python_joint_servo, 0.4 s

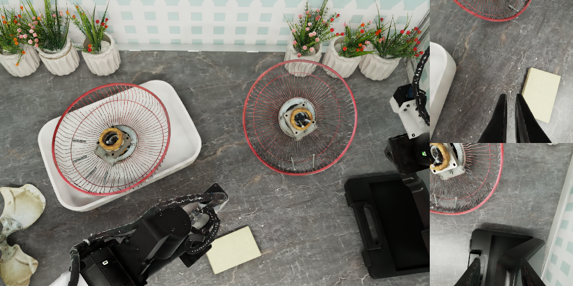R joints -14 95 85 -57 -6 -29, 379 -380 187, 41 1 -91, 25 -96 11, 43. L joints -52 81 48 -5 -3 6, 263 -6 152, 53 -57 -63, -78 -62 -10, 8. Camera 72 1 867, 43 -3 -90, -2 -100 2
right.servo_j([-0.247, 1.653, 1.487, -0.991, -0.109, -0.511])
right.gripper.move(0.043)
left.servo_j([-0.907, 1.406, 0.834, -0.093, -0.049, 0.096])
left.gripper.move(0.008)

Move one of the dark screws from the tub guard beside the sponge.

right.servo_j([-0.068, 1.663, 1.436, -0.853, -0.051, -0.380])
right.gripper.move(0.032)
left.servo_j([-0.710, 1.365, 0.947, -0.431, 0.055, 0.186])
left.gripper.move(0.011)
